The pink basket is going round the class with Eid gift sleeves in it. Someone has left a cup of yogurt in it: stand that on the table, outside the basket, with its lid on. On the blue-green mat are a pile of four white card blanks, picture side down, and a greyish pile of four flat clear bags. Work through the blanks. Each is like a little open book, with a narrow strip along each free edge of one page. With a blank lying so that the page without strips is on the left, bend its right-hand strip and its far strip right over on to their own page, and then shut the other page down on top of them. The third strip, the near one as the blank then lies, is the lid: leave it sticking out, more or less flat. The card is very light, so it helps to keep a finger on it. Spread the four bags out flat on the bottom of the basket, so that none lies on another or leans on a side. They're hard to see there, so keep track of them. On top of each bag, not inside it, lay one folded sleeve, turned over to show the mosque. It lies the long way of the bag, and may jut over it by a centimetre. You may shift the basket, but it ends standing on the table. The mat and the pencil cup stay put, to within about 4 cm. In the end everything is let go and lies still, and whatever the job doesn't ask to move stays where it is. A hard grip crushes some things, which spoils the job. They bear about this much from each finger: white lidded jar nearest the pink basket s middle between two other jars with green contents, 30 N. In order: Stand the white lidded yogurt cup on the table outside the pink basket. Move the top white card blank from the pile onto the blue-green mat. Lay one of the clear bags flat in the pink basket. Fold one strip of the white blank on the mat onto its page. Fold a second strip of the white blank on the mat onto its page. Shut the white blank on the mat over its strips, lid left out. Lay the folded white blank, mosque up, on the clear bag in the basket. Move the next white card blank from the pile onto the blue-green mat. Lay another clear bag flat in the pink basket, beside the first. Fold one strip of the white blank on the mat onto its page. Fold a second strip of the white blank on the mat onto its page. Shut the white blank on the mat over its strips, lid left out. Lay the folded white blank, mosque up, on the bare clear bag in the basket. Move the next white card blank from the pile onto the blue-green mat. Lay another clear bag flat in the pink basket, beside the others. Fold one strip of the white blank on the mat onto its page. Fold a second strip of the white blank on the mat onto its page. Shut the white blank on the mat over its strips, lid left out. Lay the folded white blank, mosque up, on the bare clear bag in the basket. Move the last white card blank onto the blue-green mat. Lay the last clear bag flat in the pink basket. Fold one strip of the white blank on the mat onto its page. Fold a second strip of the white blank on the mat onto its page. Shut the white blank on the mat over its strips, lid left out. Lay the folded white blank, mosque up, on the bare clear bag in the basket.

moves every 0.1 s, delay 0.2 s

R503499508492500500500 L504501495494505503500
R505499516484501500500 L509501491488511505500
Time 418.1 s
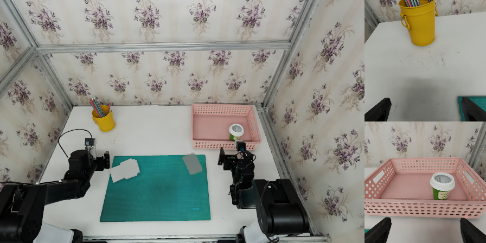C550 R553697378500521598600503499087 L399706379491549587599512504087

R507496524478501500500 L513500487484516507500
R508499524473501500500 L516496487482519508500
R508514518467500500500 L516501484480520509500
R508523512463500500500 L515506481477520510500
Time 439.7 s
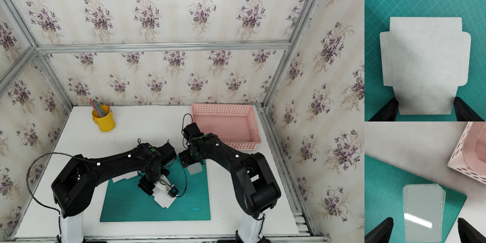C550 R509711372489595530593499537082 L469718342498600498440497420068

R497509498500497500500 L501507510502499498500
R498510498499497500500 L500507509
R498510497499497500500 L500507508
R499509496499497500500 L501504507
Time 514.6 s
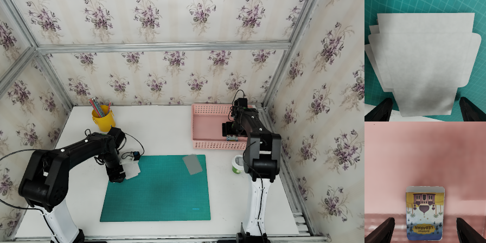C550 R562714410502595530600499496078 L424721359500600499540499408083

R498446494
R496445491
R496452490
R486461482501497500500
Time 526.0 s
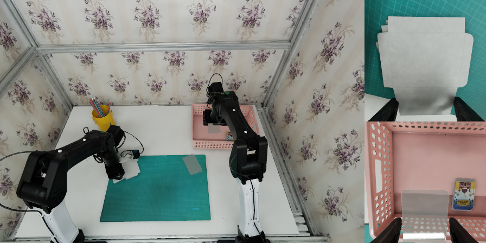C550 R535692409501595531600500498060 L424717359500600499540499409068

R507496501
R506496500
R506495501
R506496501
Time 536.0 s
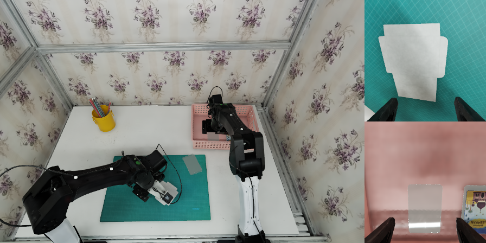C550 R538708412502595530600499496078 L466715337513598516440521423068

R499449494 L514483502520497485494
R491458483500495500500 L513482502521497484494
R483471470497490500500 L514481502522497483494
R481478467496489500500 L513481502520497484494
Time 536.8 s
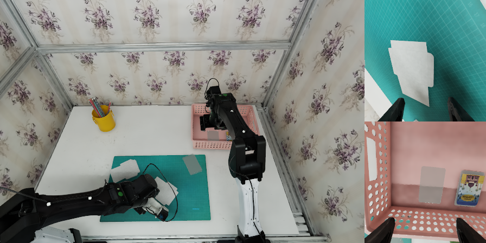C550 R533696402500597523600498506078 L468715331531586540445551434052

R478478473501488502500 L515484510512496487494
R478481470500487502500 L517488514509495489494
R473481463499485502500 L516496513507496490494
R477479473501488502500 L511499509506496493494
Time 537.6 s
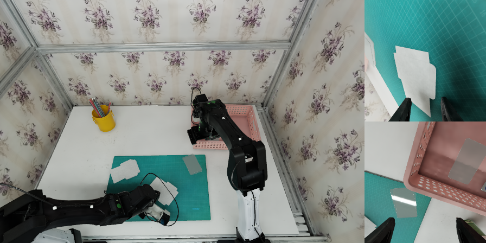C550 R519695384495599513595501532078 L471718331538578550450563440034

R470494461498484503495 L508487506504497494494
R472496463499484503494 L506489504504498495494
R482493475500489503494 L504491503503498496494
R480492476501489504494 L503493502502499497494
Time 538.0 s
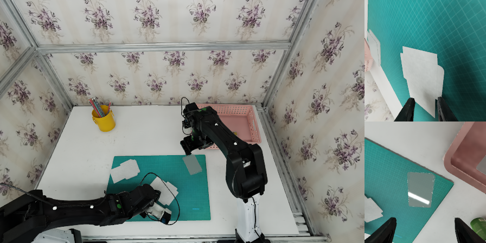C550 R511698372494600505589503546073 L472716332540575552453566441026

R478493475501489505494 L501495501501499498494
R474497467500486504494 L500498500500500500494
R477493475501489504494 L499500500500500500494
R477494477501489505494 L499501499500501501494
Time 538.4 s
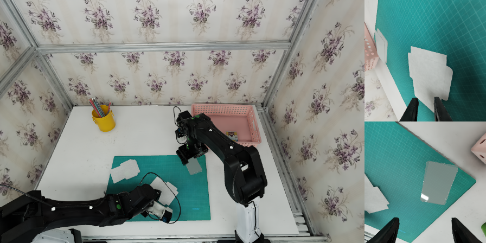C550 R506701363494600499583505556065 L473714333541573555456568442017

R477495475500489505494 L499501499500501501495
R475499468499486504494 L499501499500501501495
R478495475500489504494
R478495476500489505494
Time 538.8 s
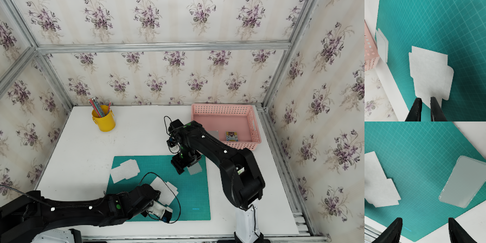C550 R499705355494600494576508565056 L473714333541573555456569442008

R480495479500490505494
R481498478499489504494
R480497478499489504494
R485496484499492504494
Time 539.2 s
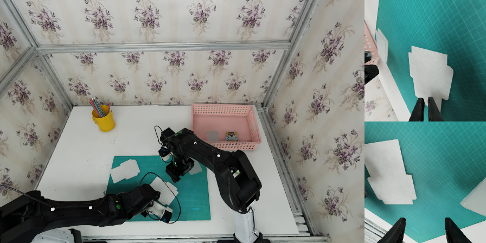C550 R494708347495599490568511573048 L473714333541573555456569442004

R489500491500496503494
R492503496500498503494
R492505497500499502494
R492507497500499502494
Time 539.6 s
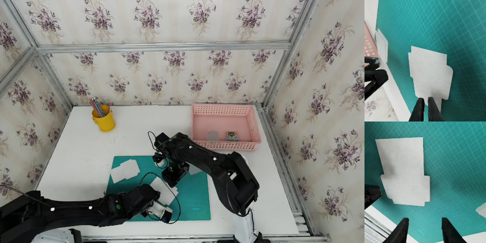C550 R490709343494599489562513578040 L473714333541573555455569443004

R492508497500499502494
R493508497500499501495
R492507498
R492505498
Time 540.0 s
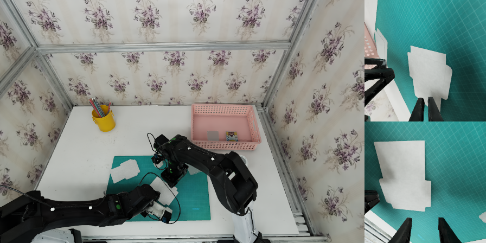C550 R489711343493599489561513578032 L473714333541573555455568442004

R494503497
R496500497
R497499497
R497498497
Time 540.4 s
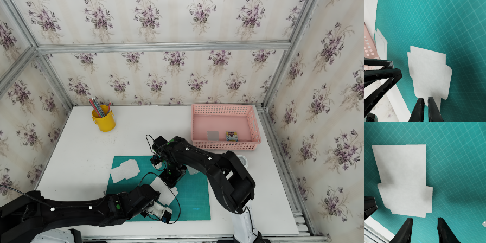C550 R487713343493599489560513579030 L473714333541573555455568442004

R497498497
R498498497
R499498498
R499498499
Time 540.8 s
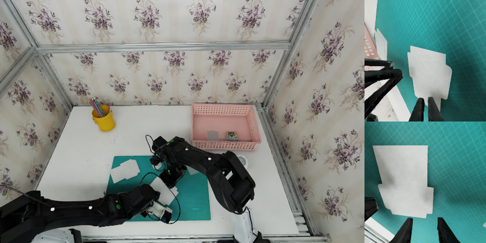C550 R487713343493599489560513579030 L473714333541573555455568442004

hold
hold
hold
hold
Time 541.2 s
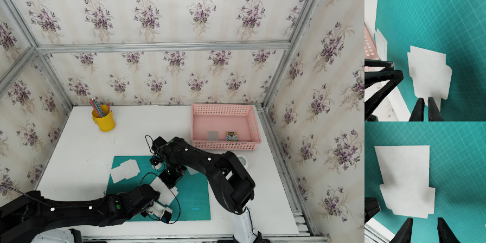C550 R487713342492599489560513579030 L473714333541573555455568442004

R498505501 L503506502500499500500
R496510503500499501500 L505511504
R496511503 L505512504
R495515503 L505512504
R495516503 L505509504
R495516504 L506508504500498498500
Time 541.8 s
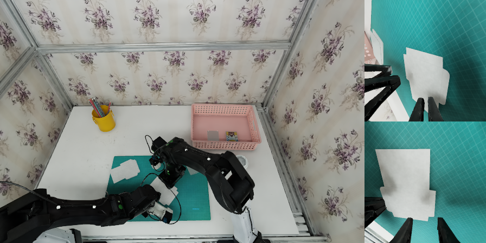C550 R486714343491599489560514579030 L473717333540574554454567442004

R496514503 L505508504
R497512503 L504509504
R497510503 L505509504
R498509502 L504508504
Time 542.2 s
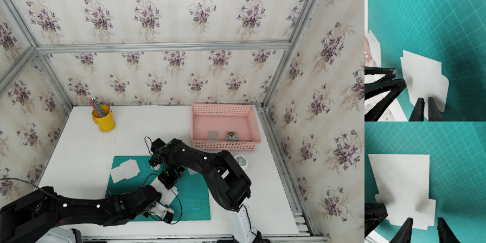C550 R485718344491599489560514579030 L474719334540574554455567442004

R498510502 L503508504
R498510502 L503507504
R498509501 L503506503
R499508501 L502505503
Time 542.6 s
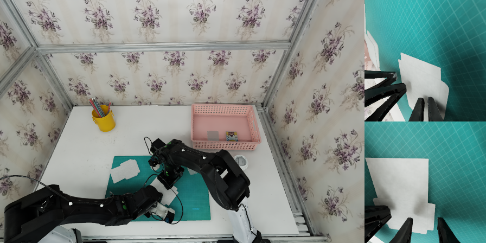C550 R484719344491599489560514579030 L475720334540574554455568442004

R499506501 L501505502
R500506501 L500505502
R500506500 L500505502
R500506500 L500505502
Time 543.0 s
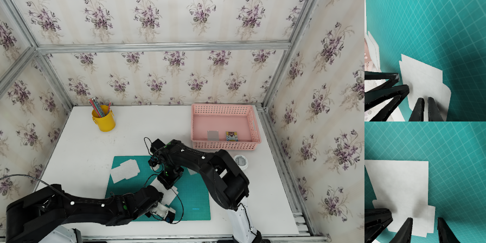C550 R484719344491599489560514579030 L475721334541573555455568442004

R500505500 L500505502
R500504500 L499505500
R500502500 L498504499
R500502500 L498504499
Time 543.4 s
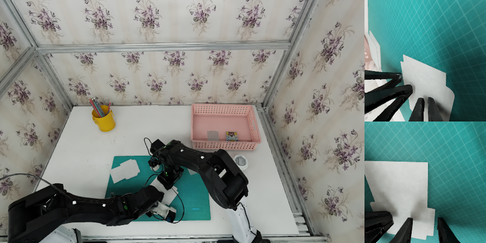C550 R484720344491599489560514579030 L476721335542572556457569442003

R500502500 L497504499
L498504499
L498504498
L498504498
L498504498
L497504499
R497501496 L497504499
R494501492 L497504499
R491501488 L498504498
R488500484 L498504498
R488497484 L498504498
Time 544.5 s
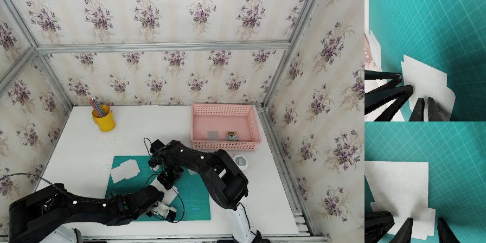C550 R484721344492599490560513579030 L476721335542572556458570442003

R487494483497499502500 L497504499
R487491483496498503500 L497504499
R488488483495499504500 L498504499
R488486483495499504500 L498504498
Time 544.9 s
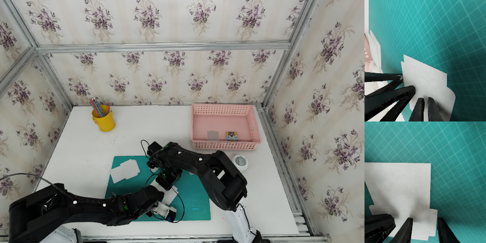C550 R483721344495600493561508579030 L476721335542572556458570442003

R488484483495499504500 L498504498
R488483483495499504500 L498504498
R487481483495499504500 L497504499
R487480483495499504495 L497504499
R487479484495499505495 L497504499
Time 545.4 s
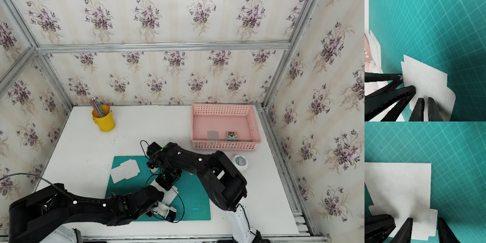C550 R483721344496600494561507579030 L476721335542572556458570442003

R486478484495499505494 L497504498
R485477483495498506495 L497504498
R485476483495498506494 L497504498
R485477483495498506500 L497504498
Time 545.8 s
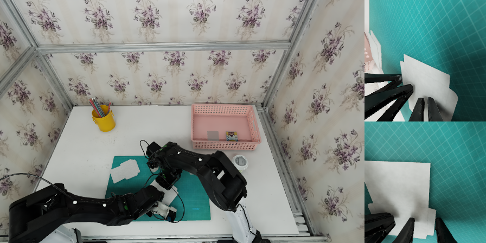C550 R484720344498600494561506579024 L476721335542572556458570442003

R491481491495499506513 L497504498
R499483502498500505515 L497504498
R505486511500501504509 L497504498
R505490511501501503500 L497504499
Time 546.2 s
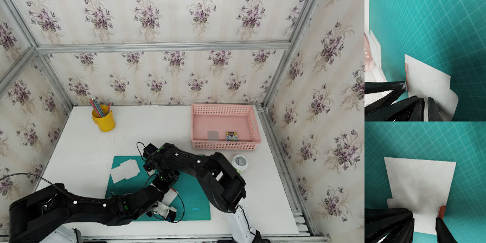C550 R481718339495599489559512580030 L476721335542572556458570442003

R503493508 L497504499
R500496505 L497504498
R500496504 L497504498
R500498502 L497504498
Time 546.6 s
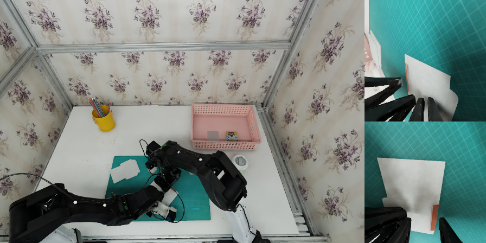C550 R482718341494599488560513579034 L476721335542572556458570442003

R501500501 L497504499
R501500501 L497504498
R501498501 L497504498
R500496502 L497504498
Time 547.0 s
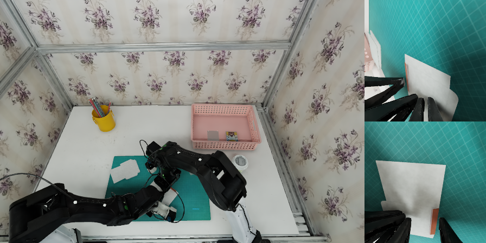C550 R481720341493599488559513579034 L476721335542572556458570442003

R500496502 L497504499
R500496503 L497504498
R500496503 L497504498
R500496503 L497504498
R500496503 L497504499
R500496503 L497504499
R500496502 L497504498
R500496502 L497504498
R499496501 L497504498
R499496501 L497504498
R499496501 L497504498
R499496501 L497504499
R499496501 L497504499
R499496501 L497504498
R499496501 L497504498
R499496501 L497504498
R500497501 L497504499
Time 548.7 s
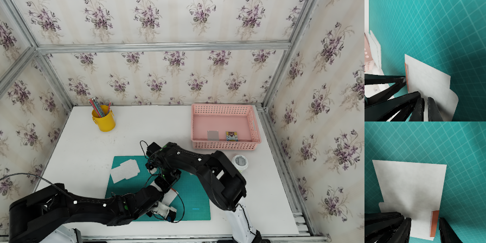C550 R482720341493599488559513579034 L476721335542572556458570442003

R501497500 L497504498
R502497499 L497504498
R502498499 L497504498
R502499499 L497504499
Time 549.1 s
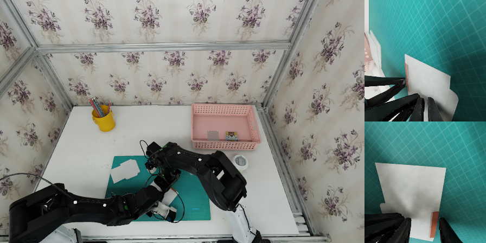C550 R481720342492599489559513580034 L476721335542572556458570442003

R502500499 L497504499
R502501499 L497504498
R502501499 L497504498
L497504498
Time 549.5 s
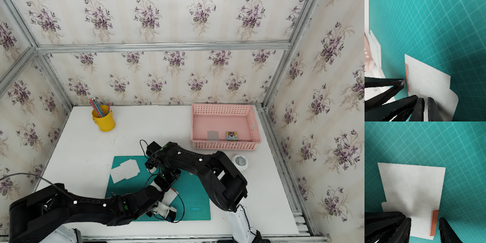C550 R481719342492599490559513580034 L476721335542572556458570442003

L497504498
L497504498
L497504499
L497504499
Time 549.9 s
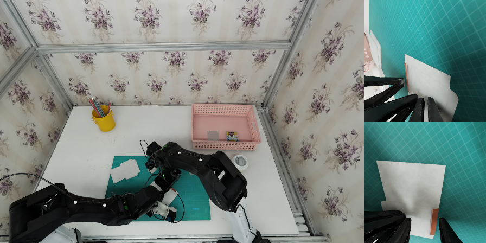C550 R481719342492599489559513580034 L476721335542572556458570442003

R500500500500500500492 L497504498
R500500500500500500492 L497504498
R500501500500500500486 L497504498
R500500500500500500490 L497504498
R500500500500500500495 L497504498
L497504498
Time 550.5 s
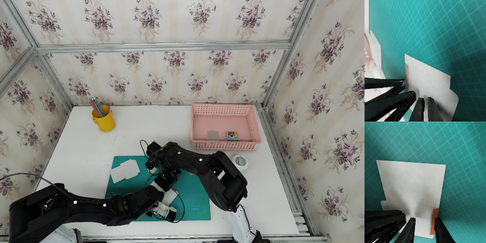C550 R481719341492599489559513580021 L476721335542572556458570442003

L497504499
L497504499
R500500500500500500492 L497504498
R500500500500500500492 L497504498
R500500500500500500490 L497504498
R500500500500500500494 L497504499
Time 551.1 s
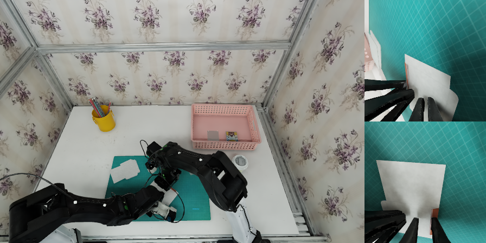C550 R481719341492599489559513580013 L476721335542572556458570442003

L497504498
L497504498
R500500500500500500505 L497504498
R500500500500500500505 L497504498
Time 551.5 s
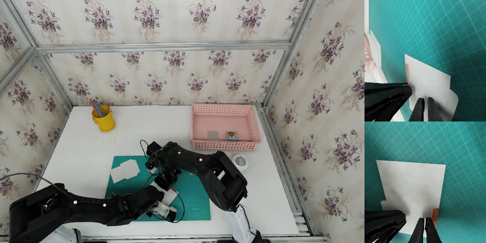C550 R481719341492599489559513580001 L476721335542572556458570442003

L497504498
L497504498
R502488503500502500500 L497504499
R503476505500505500500 L497504499
R504467507500507500500 L497504498
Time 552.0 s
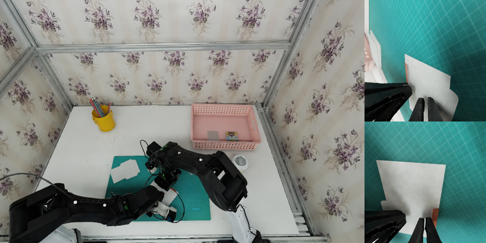C550 R482719341493599489559513580001 L476721335542572556458570442003

R502460508501508502500 L497504498
R503467503501514502506 L497504498
R504476498501520501506 L497504499
R504488494500525501507 L497504498
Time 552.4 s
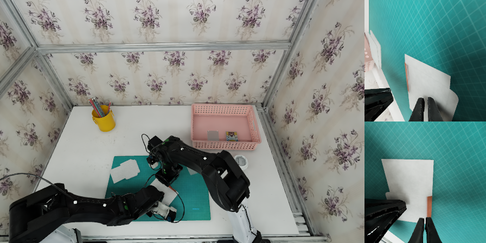C550 R483712344492599489563513576001 L476721335542572556458570442003

R504497492499528501506 L497504498
R503502492499530501507 L497504498
R500502495500530503505 L497504499
R497500497502531504507 L497504499
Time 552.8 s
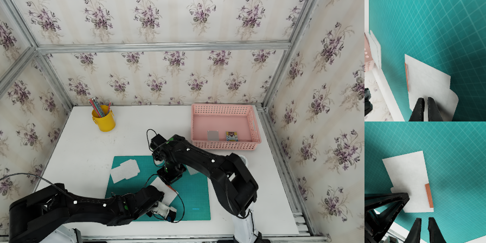C550 R485708342490599491578513561009 L476721335542572556458570442003

R496499498502531504505 L497504498
R496499499503531504507 L498503498
R496500499503531504500 L497504498
R496500498503530504506 L497504498
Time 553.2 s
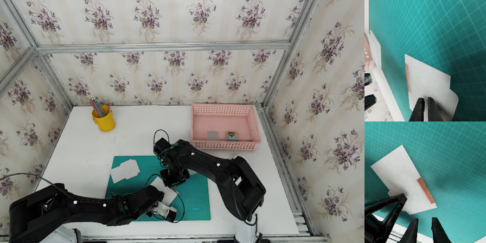C550 R487709339487599493592514536017 L476721335542572556458570442003

R496500498503530503500 L497504499
R496500499503530503507 L497504498
R497501499503531503505 L497504498
R498501499503531503507 L497504498
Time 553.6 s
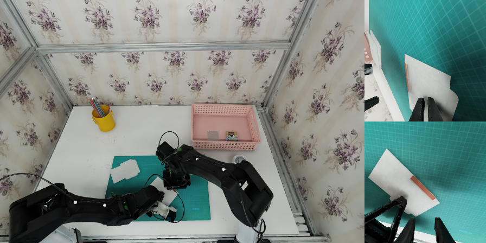C550 R488710337484599497598516509024 L476721335542572556458570442003

R498500499504531503505 L497504498
R498500500504531502507 L497504498
R499500501504531502505 L497504499
R500501501504532502507 L497504499
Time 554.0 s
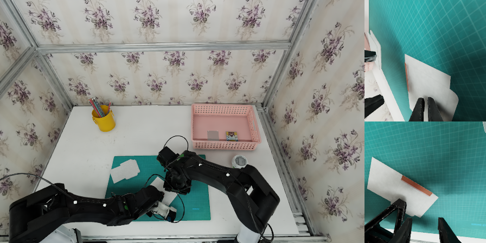C550 R489711334483599501597517482033 L476721335542572556458570442003

R501501500504532502505 L497504499
R499503501504529502506 L497504498
R497506503504527502500 L498504498
R495511507504519501500 L497504498
